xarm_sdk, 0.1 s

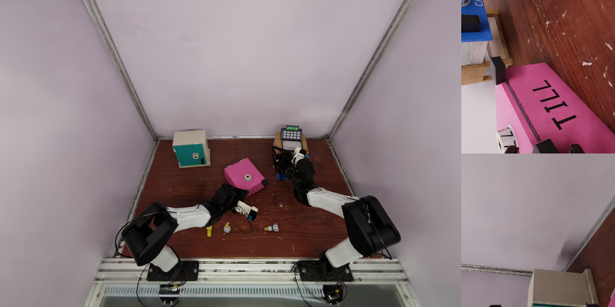R 440 -135 222, 91 41 -2, 4 -15 -99, 54. L 290 3 92, 58 -64 -51, -39 33 -86, 35. Camera -112 59 873, 64 1 -77, 0 -100 -2
right.set_servo_cartesian([440.2, -134.5, 222.3, -91.4, -8.6, -65.3])
right.set_gripper_position(475)
left.set_servo_cartesian([289.9, 2.9, 92.0, -120.5, -3.5, -135.9])
left.set_gripper_position(306)

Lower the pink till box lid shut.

right.set_gripper_position(481)
left.set_servo_cartesian([286.4, 0.8, 68.8, -121.4, 1.1, -136.8])
left.set_gripper_position(312)
